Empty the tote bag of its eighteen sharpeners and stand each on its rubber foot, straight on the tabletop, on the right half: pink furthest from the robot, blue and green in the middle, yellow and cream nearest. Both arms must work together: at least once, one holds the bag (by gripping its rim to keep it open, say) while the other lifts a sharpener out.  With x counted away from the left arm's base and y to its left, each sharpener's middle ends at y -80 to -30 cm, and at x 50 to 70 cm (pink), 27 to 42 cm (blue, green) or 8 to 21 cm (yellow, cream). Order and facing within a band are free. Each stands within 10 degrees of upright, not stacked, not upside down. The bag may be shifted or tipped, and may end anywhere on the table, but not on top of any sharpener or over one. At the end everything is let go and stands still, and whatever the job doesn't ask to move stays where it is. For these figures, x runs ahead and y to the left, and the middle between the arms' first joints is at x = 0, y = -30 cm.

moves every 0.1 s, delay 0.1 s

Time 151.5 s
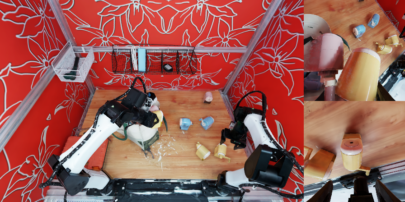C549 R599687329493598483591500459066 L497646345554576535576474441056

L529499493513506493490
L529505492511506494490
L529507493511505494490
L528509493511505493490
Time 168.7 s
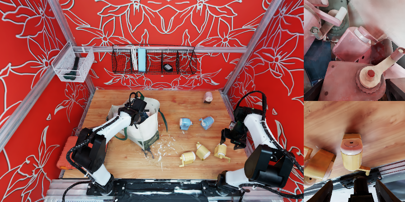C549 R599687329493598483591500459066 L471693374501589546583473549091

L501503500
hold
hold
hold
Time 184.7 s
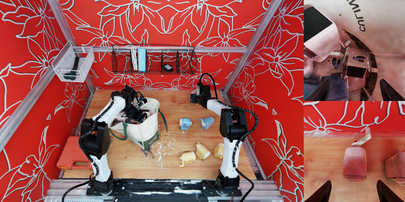C549 R578698432499565576600501501071 L481684366552585497571455445077

R500482490
R500478491
R500475492
R500474492
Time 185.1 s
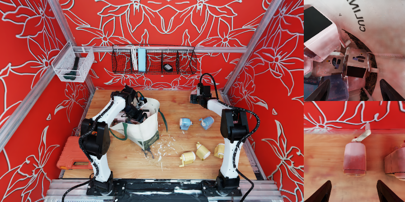C549 R578697430499567574600501501071 L481684366552585497571455445077

R500478492
R500482493
R500485495
R500486495
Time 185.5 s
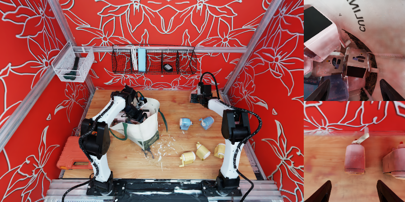C549 R578694429499566575600501501071 L481684366552585497571455445077

R500486496
R500486497
R500490498
R500496499
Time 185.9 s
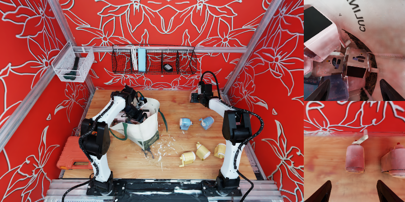C549 R578691428499566575600501501071 L481684366552585497571455445077

hold
R500503500
R500503500
R500502500
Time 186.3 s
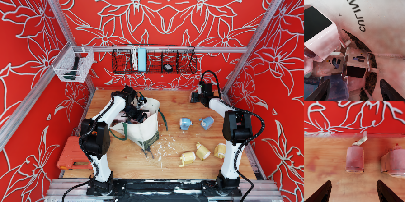C549 R578690428499566575600501501071 L481684366552585497571455445077

R500502500
R500502501
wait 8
L498490506501496499500
L496481512503492499500
L493465519504486498500
L491455522505483497500
L489445521505479496500
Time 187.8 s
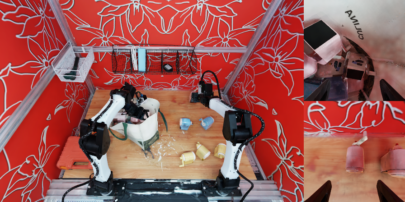C549 R578690428499566575600501501071 L482678370554584504573456448077

L488440518505477495500
L490435511505477493500
L491428506506476492500
L495425499505476490500
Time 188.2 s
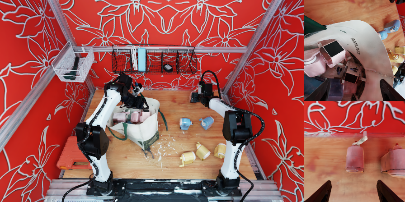C549 R578690428499566575600501501071 L481661378556580521580455460077

L498425495504475489500
L503434488500476487500
L507443484497476486500
L510463482491477487500
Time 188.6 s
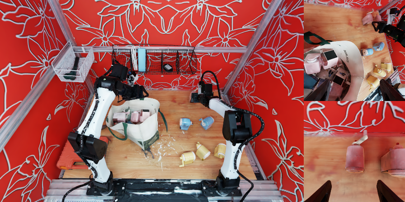C549 R578691428499566575600501501071 L481638379558572538581447475077

L511477483487478488500
L508496488484478490500
L506508491482479491500
L503521493480480494500
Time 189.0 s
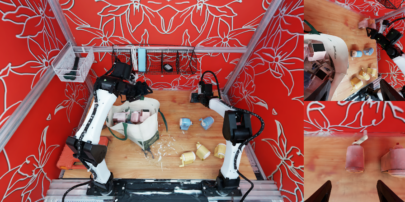C549 R578691428499566575600501501071 L487633374559570540577436498077

L502528495480481495500
L501534497480482497500
L500538498480483499500
L498540499481484500500
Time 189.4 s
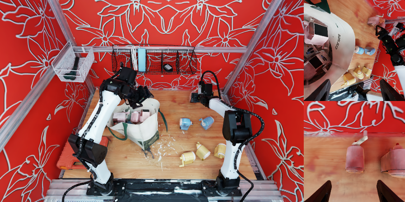C549 R578691428499566575600501501071 L488643372556577532573437526077

L497544500481484501500
L497537501486488501500
L496538500486488502500
L495539499486488503500
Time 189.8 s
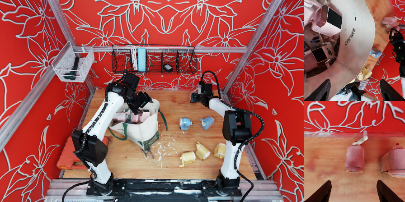C549 R578691428499566575600501501071 L488655370552582523569444546077

L495533499488490503500
L494538497486490504500
L493539495486489504500
L492535495488491504500
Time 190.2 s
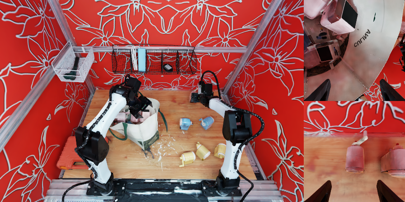C549 R578691428499566575600501501071 L487665369548586516565453559077

L492533494489491504500
L492528496490492504500
L491527495491492504500
L491525495491493504500
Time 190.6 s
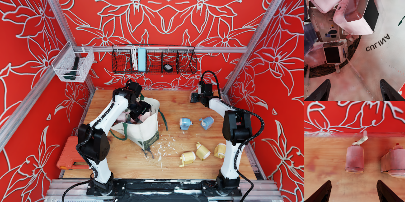C549 R578691428499566575600501501071 L486673367545589509562461569077

L492521495493494504500
L492518496494495503500
L492516496495496503500
L492517495494496503500
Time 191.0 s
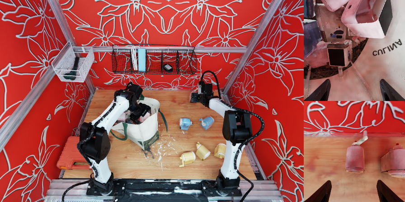C549 R578691428499566575600501501071 L485677366544590506559466573077

L492517495494496503500
L492517495494496504500
L491517495494496504500
L492514496495496503500
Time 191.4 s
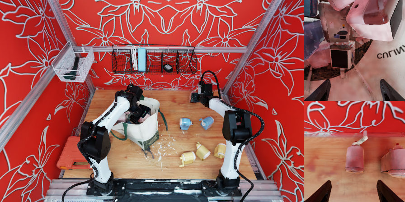C549 R578691428499566575600501501071 L485680365543590504558469575077

L492512496496497503500
L492510497497497503500
L493509497497498503500
L492509497497498503500
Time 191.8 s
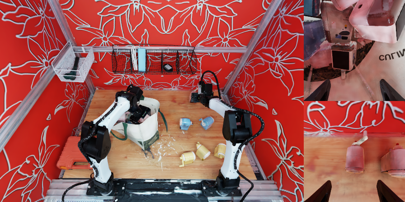C549 R578691428499566575600501501071 L485681365542591503558471576077

L492509497497498503500
L493508497498498502500
L495505498
L498502499
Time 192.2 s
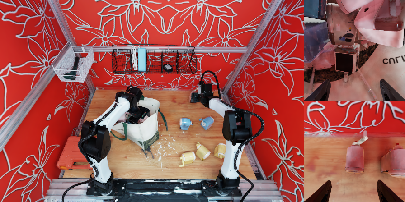C549 R578691428499566575600501501071 L483683364540591501557474578077

hold
L500498501
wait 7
L499502501503502500494
L497505502506503500494
L498509500507503500500
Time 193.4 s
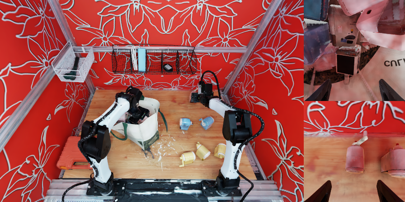C549 R578691428499566575600501501071 L483685364540592502557474578073

L499509500508503500500
L503509501507503499500
L507511501506503499500
L510516499505503499500
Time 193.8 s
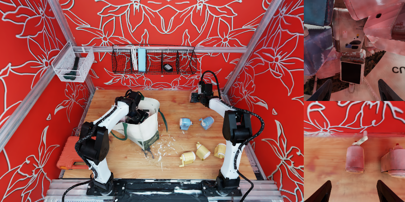C549 R578691428499566575600501501071 L482690363540592504557472577071

L511517498504502499500
L511511499504502499500
L511507502505501499500
L511506503504501499500
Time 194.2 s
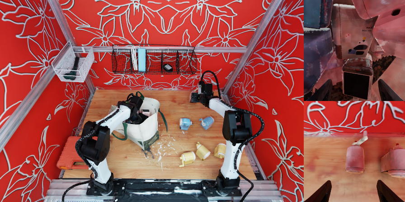C549 R578691428499566575600501501071 L483696361540592504559471576071

L510507501503501499500
L510506501
L508505501
L508506500
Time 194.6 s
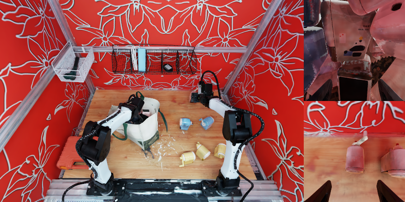C549 R578691428499566575600501501071 L485698362541591506558469575071

L507508500
L508511499
L507510499
L506509499
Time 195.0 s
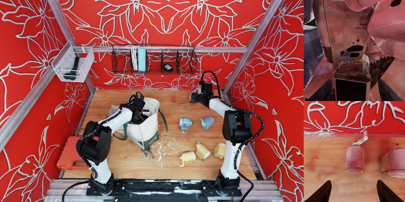C549 R578691428499566575600501501071 L487699362542591507558467575071

L504508499
L503508499
L503508498
L503507498
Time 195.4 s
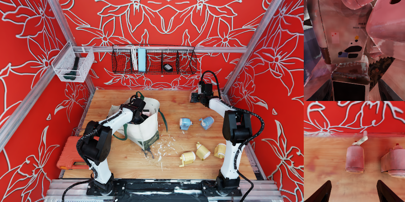C549 R578691428499566575600501501071 L487700362542591508558467574071

L502504498
hold
hold
hold
L500500500500500500460
